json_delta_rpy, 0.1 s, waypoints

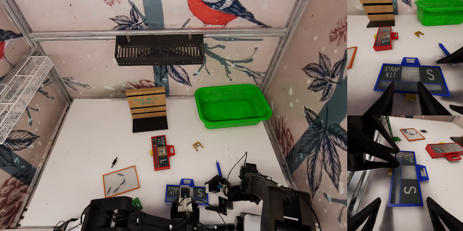R 143 -194 39, 11 81 -57, 99 -8 7, 88. L 127 -94 63, 86 -2 -51, -2 -100 0, 44. Camera -116 -58 876, 63 0 -77, -2 -100 -1

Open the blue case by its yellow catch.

{"right": {"position": {"x": 3.8, "y": -3.0, "z": -15.8}, "rotation": {"roll": -1.1, "pitch": -1.7, "yaw": -0.7}, "grip": 1.00}, "left": {"position": {"x": -0.5, "y": -1.0, "z": 0.3}, "rotation": {"roll": -0.1, "pitch": 0.2, "yaw": 0.2}, "grip": 0.52}}
